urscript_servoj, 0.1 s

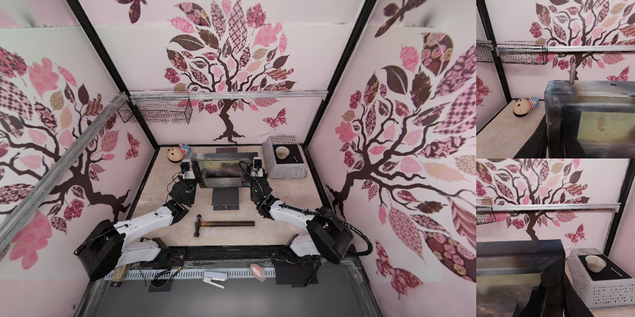R joints 42 77 34 51 45 -6, 349 -142 291, 99 -4 10, -4 -100 0, 18. L joints -40 71 30 47 -39 4, 345 157 291, 100 0 10, 0 -100 0, 18. Camera -139 -58 899, 65 0 -76, -2 -100 -1
servoj([0.7411, 1.3409, 0.5950, 0.8882, 0.7782, -0.1071]) # right
rq_move(207) # right
servoj([-0.6911, 1.2335, 0.5313, 0.8138, -0.6773, 0.0654]) # left
rq_move(206) # left

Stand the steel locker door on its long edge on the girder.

servoj([0.7579, 1.3546, 0.5540, 1.0001, 0.7455, -0.1516]) # right
rq_move(255) # right
servoj([-0.6906, 1.2411, 0.4834, 0.9484, -0.6794, 0.1232]) # left
rq_move(255) # left
